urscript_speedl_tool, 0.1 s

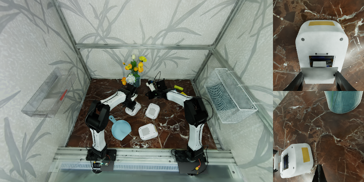R 86 785 584, -66 65 38, 71 38 59, 0. L -51 816 488, 14 97 20, 84 -1 -54, 53. Camera 892, 0 78 62, 100 0 0

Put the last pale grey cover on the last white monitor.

speedl(in_tool([0.000, 0.000, 0.000, 0.00, 0.00, 0.00]), a=5) # right
rq_move(255) # right
speedl(in_tool([-0.003, 0.004, 0.003, 0.00, 0.00, 0.00]), a=5) # left
rq_move(131) # left
